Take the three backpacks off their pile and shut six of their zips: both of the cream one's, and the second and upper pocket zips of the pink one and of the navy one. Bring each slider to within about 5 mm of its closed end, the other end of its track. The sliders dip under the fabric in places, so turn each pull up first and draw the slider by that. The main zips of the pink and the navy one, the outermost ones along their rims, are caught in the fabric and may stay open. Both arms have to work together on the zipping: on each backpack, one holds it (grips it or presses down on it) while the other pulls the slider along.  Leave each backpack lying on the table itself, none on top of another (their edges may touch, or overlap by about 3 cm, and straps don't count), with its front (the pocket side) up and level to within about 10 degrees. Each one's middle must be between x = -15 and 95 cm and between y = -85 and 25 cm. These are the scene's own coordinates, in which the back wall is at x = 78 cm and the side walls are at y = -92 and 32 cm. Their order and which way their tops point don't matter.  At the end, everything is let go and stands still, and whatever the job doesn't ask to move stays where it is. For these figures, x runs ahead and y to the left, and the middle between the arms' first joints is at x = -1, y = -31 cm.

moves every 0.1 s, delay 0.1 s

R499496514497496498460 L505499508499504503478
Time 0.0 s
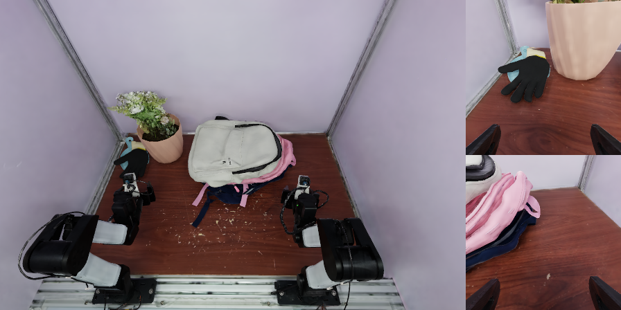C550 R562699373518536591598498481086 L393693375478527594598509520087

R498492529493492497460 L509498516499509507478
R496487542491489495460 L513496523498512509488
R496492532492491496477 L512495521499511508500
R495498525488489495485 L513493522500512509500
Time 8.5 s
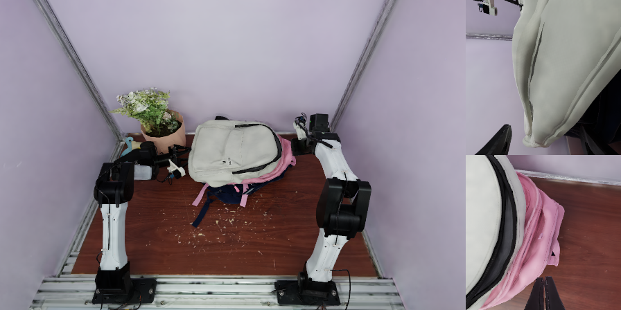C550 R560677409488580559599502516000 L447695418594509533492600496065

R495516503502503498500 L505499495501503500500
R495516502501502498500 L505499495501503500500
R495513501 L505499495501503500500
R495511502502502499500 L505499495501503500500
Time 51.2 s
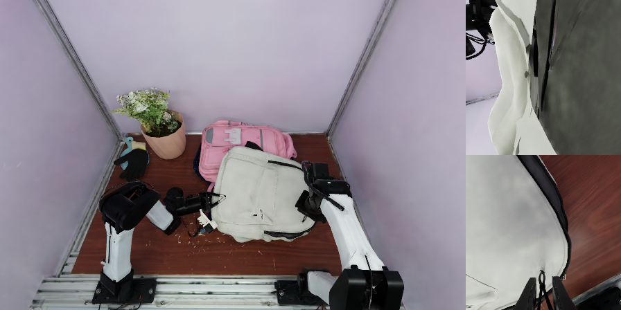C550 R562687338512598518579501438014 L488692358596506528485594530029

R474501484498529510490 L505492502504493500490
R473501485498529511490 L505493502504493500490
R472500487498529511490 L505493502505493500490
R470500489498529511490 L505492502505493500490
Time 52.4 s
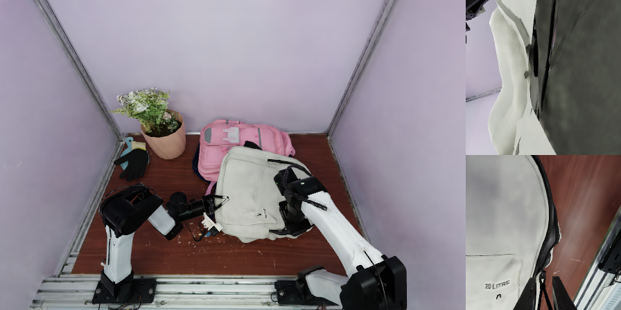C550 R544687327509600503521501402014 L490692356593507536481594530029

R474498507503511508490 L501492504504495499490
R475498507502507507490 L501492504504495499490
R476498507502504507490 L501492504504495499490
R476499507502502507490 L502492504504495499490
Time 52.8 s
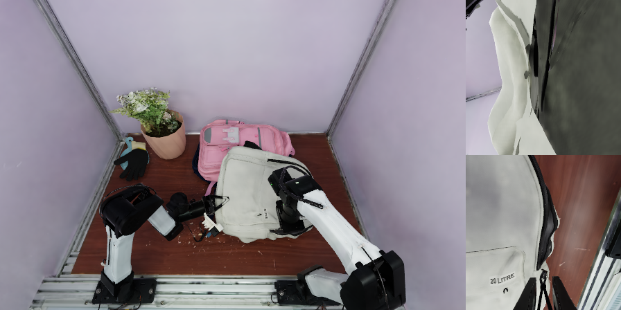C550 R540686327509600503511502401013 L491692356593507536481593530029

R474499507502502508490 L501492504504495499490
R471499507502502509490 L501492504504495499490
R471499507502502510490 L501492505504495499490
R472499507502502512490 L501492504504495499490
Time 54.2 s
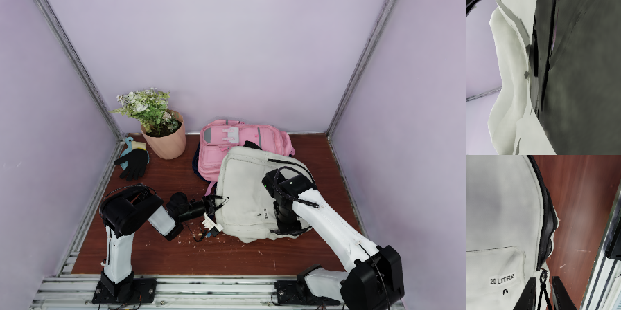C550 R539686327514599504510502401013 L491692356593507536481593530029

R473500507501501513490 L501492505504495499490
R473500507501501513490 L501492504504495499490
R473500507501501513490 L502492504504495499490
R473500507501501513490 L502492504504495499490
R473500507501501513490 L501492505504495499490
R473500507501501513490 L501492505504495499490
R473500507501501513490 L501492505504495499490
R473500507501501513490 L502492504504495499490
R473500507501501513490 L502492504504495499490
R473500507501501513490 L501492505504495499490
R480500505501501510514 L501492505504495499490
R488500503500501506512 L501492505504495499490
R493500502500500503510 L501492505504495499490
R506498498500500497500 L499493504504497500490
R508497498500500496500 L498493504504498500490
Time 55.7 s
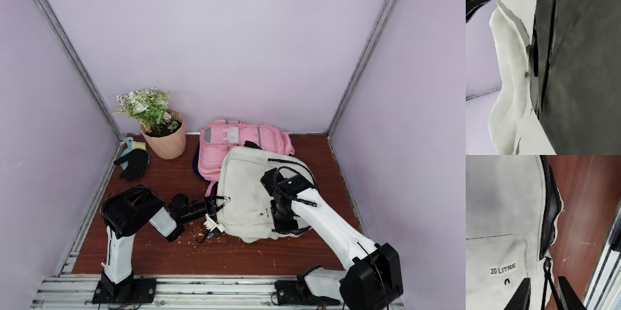C550 R536687328508600504510503401025 L492692356592507538481593530029

R508497498500500496500 L498493504504498500490
R505475499506501499500 L498493504504498500490
R503453500511501502500 L498493504504498500490
R500446505515503508500 L498493504504498500490
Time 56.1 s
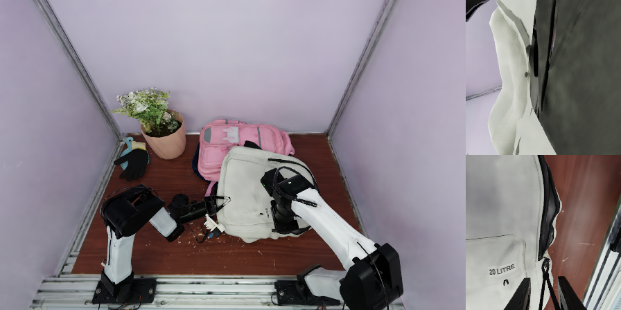C550 R536685328508600505510504401025 L492692356592507538480593530029

R498449508516505513500 L498493504504498500490
R498465508513507515500 L498493504504499500490
R496474511511507518500 L498494503503499499490
R494480510510484508500 L498495503503499499490
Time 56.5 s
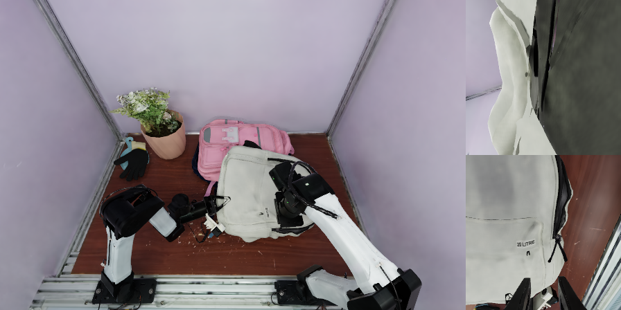C550 R535673331496598519505519402025 L492692356592507539480593530029

R494484509511460498500 L499495502
R495488505511441488500 L499495502
R498489504511432484500 L499495502
R499489504512428482500 L499495502
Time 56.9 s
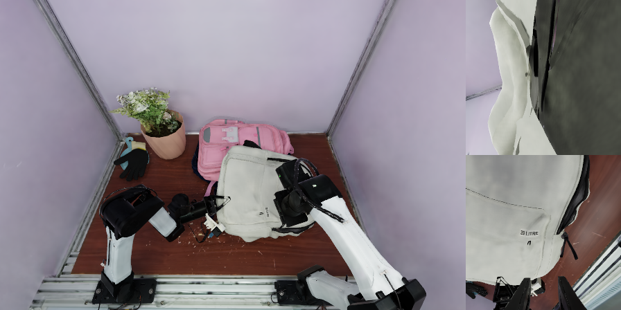C550 R534671331489597522537524410025 L492692356592507539480593530029

R500489504512425481500 L499494502
R500489504513424480500 L499495502
R500489505513424480500 L499495502
R500489505513424480500 L499495502
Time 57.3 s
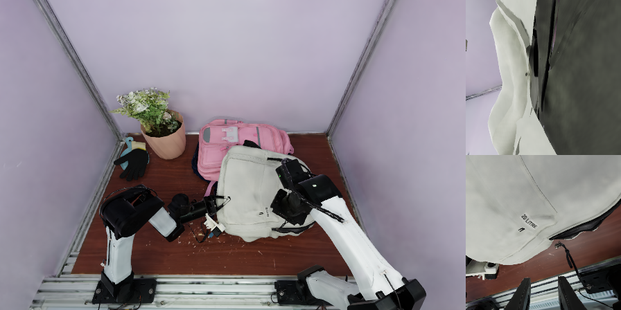C550 R534671331490597521590518459025 L492692356592507539480593530029

R500489505513424480500 L499495502
R500489505513423479500 L499495501
R500489506513423479500 L499495501
R500489506513423479500 L499495501
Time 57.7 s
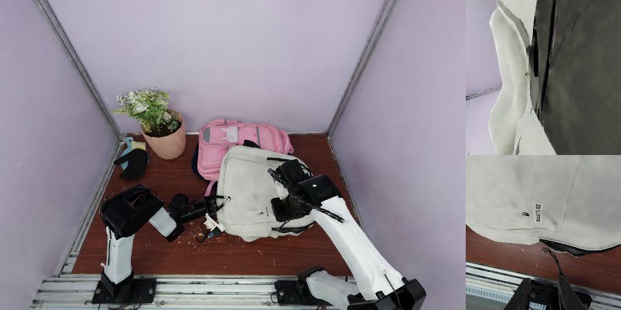C550 R534671330491597522595501531025 L492692356592507540480593531029

R500489506513424479500 L499496501
R493498512511438482500 L501500497
R485507518508453485500 L503502494497504500490
R479516521507465487500 L504503492496505500490
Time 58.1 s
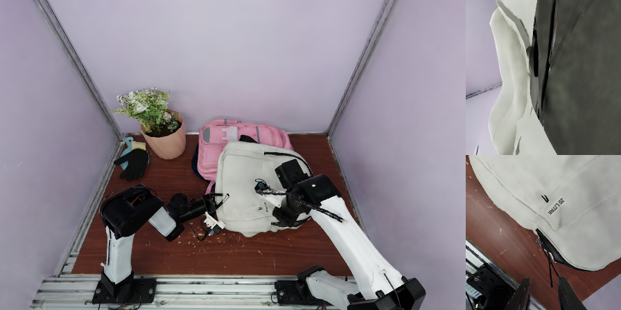C550 R534672332493597524553483583025 L490690359590504544478591535029

R477521521506472488500 L505504491495506500490
R485512517506482493500 L506504489495507500490
R485509516507485494500 L506504488495508500490
R486508515507487495500 L506504488494508500490
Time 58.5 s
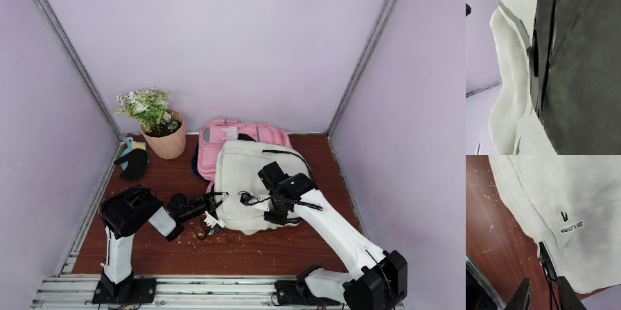C550 R529680336498597523526478594025 L490689360589504546478591536029

R485511512506487494500 L507504488494508499490
R489507510505491496500 L507505487494508499490
R491504509505493497500 L507505487494509500490
R492502509505494498500 L508505486494509500490
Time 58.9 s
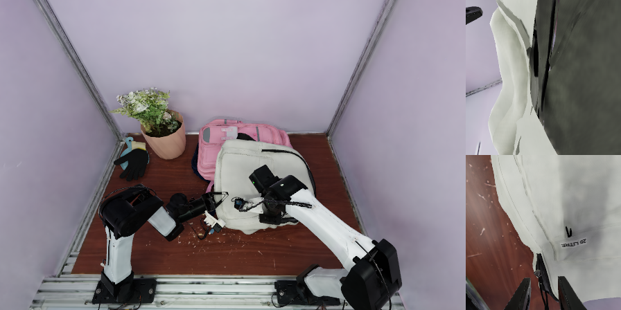C550 R525684337500597525513475596025 L490689360588504547477591536029

R491504507504494498500 L508505486494509500490
R492504506503494498500 L508505486494509499490
R492503506503494498500 L508505486494509499490
R492502506503494498500 L508505486494509499490
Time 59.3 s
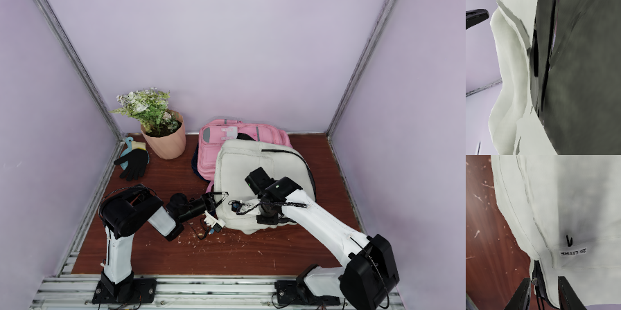C550 R523687338501596527506473596025 L490689360588504547477591536029

R492503505503495498500 L508505486494509499490
R494501505503496498500 L508505486494509499490
R496499504503497499500 L508505486494509500490
R497497504 L507505487495509500490
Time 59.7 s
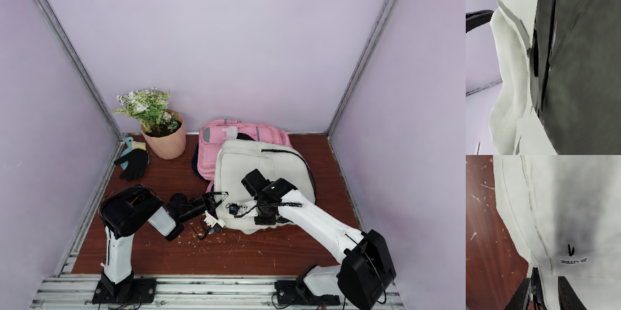C550 R521689339502596528501472596025 L490689360588504547478591535029

R498496503 L507505487495508500490
R498496503 L507505487496508500490
R498496503 L507505487496508500490
R498496503 L507505487496508501490
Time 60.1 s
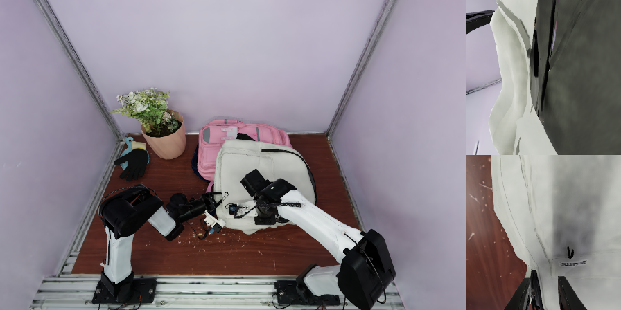C550 R521689339502596528500472596025 L490689360588503547478591534029

R499496502 L507505487496508501490
R499496502 L507505487496508501490
R499496502 L507505487496508501490
R499496502 L507505487496508501490
R498496502 L507505487496508501490
R498496502 L507505487496508501490
R498496502 L507505488497508501490
R499496502 L505506490497507501490
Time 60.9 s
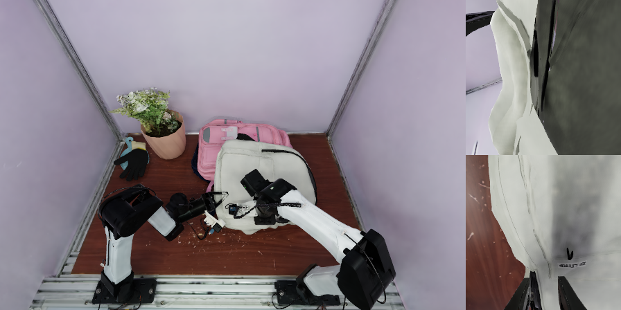C550 R521689339502596529500471596025 L490689360589504546479592533029

R499496502 L505506491498506501490
R498496502 L505505491498506501490
R498496502 L505505491498505501490
R498496502 L505505492498505501490
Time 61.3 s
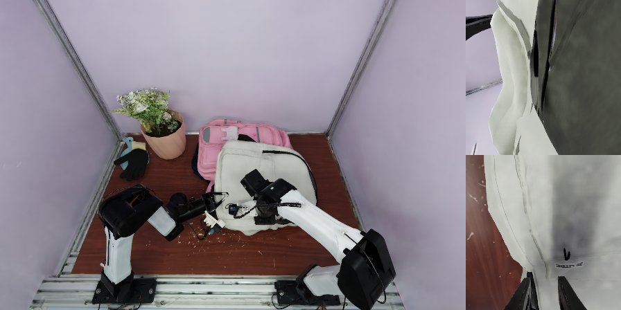C550 R521689340502596529500471596025 L490689359589504545479592533029

R499496502 L505505492498505501490
R499496502 L504505492498505501490
R499496502 L504504492499505501490
R498496502 L504504492499505501490
R498496502 L504504492499505501490
R498496502 L504504492499505501490
R498496502 L504504492499505501490
R499496502 L504504493499505501490
R499500509502499498500 L503504495499504501490
R499503516503498495500 L502503497
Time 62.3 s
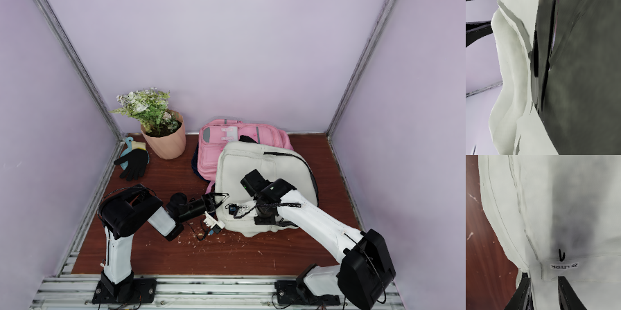C550 R521689340502596529499471596025 L491690358590505542480592533029

R499507522504498492500 L501502499
R499509525505497491500
R499509524505498492500 L500498502
R499507521505498494500 L500497503502498499490
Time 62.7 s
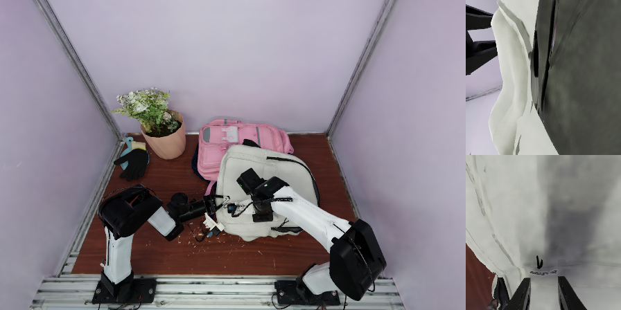C550 R521692344509595531495470595025 L491691356592507539480593531029

R498504516505499497500 L500496503502498499490
R498504513504499498500 L499496503502498499490
R498505510 L499496503502498499490
R499509507 L499496503502498499490
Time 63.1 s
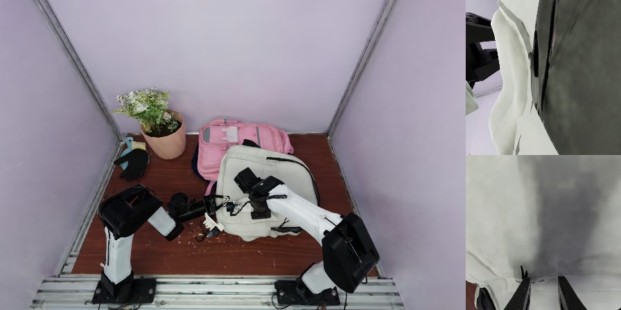C550 R520694349511593535492466594025 L491691356592507539480593531029

R500508504 L500496503502498499490
R499509502499500500500 L499496503502498499490
R499512499497500500500 L499496503502498499490
R499514497496500500500 L499496503502498499490
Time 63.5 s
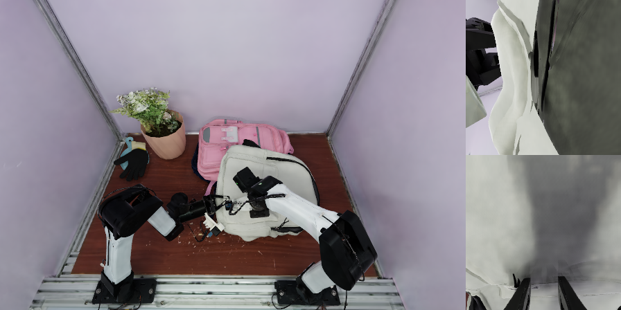C550 R519695351511593536492464593025 L491691356592507539480593531029

R500513496496500500500 L499496503502498498490
R501510496497500500500 L499496503502498499490
R501508497 L499496503502498499490
R501508497 L499496503502498499490
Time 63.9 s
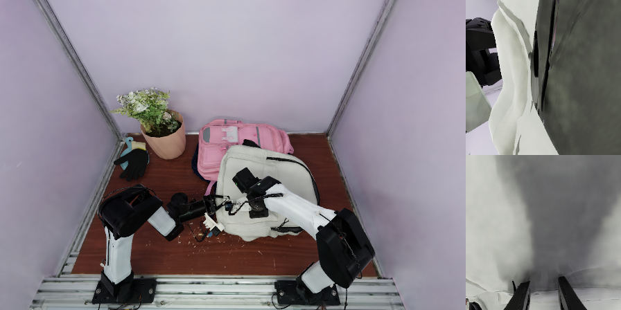C550 R519696351511593536492465593025 L491691356592507539480593531029

R502507496 L499496503502498499490
R502508496497500499500 L499496503502498499490
R502508496497500499500 L499496503502498499490
R502507496497500499500 L499496503502498499490
R502507496497500500500 L499496503502498499490
R502507496497500500500 L499496503502498499490
R502507496497500500500 L499496503502498499490
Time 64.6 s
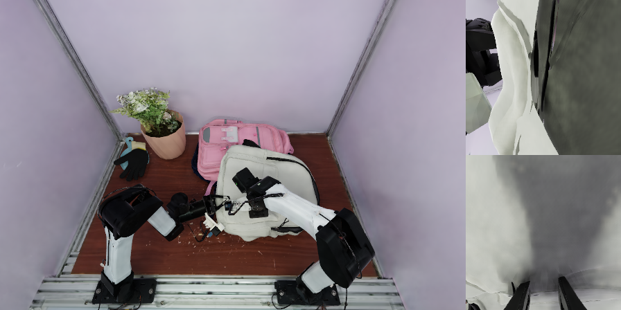C550 R519696351511593536492465593025 L491691356592507539480593531029

R502507496497500499500 L499497503502498499490
R502507496497500499500 L499497502
R502507496 L499497502
R502507496497500499500 L499497502
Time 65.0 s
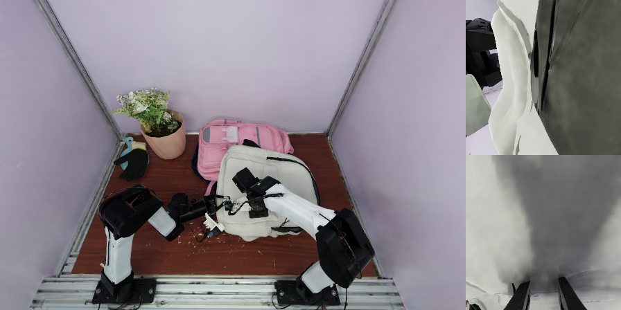C550 R519696351511593536492465593025 L492691356592507539479593531029

R502507496 L499497502
R502507496 L499497502
R502506496 L499497502
R502506496 L499497502
R502506496 L499497502
R502506496 L499497502
R502506496 L499497502
R502506497 L499497502
R502506497 L500497502
R502505497 L500497502
R501505496 L500497502
R501506496498500500476 L500497502
R501505497498500500476 L500497502
R501505499499500500490 L500497501
R500505497 L500497501
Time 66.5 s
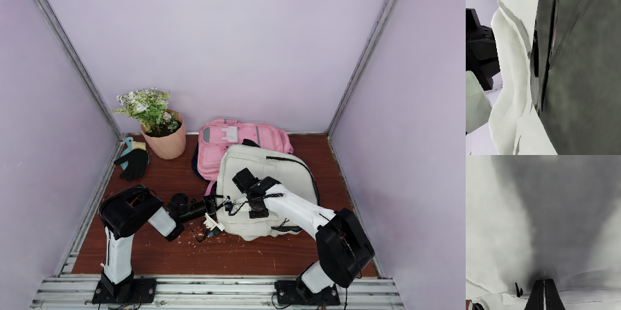C550 R519697351511593535491465593000 L491691357591507540479593531029

R501505497 L500498501
R501505497 L500498501
R501505497 L500498501
R500505496 L500498501
R500505496 L500498501
R500505496 L500498501
R501505496 L500497501
R501505496 L500498500
R501505496 L500498500
R501505496 L500498501
R500505496 L500498501
R500505496 L500498500
R500505496 L500498500
R501505497 L500498501
R501505497 L500498501
R501505496 L500498500
R500505496 L500498500
R500505496 L500498500
R501505496 L500498501
R501505496 L500498501
R501505496 L500498500
R500505496 L500498500
R500505496 L500498500
R501505496 L500498500
R501505497 L500498500
R501505496 L500498500
R500505496 L500498501
R502492492498499503524 L500498500
R504478488498498506524 L500498500
R505466485499497509518
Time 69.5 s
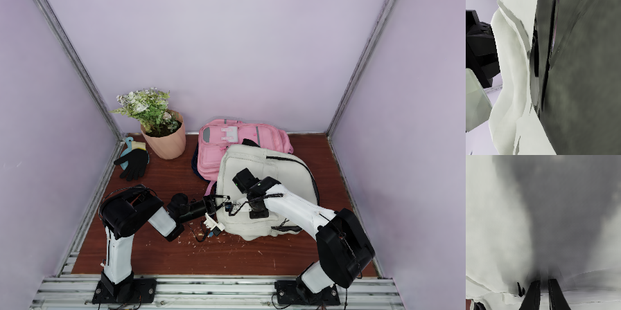C550 R519696350510593535491466594015 L491691357591506540480592532029

R506455483500496510500
R505462487500497508500 L501502498
R502472495501498505500 L503505495497504501490
R500484499501500503500 L504506492497505502490
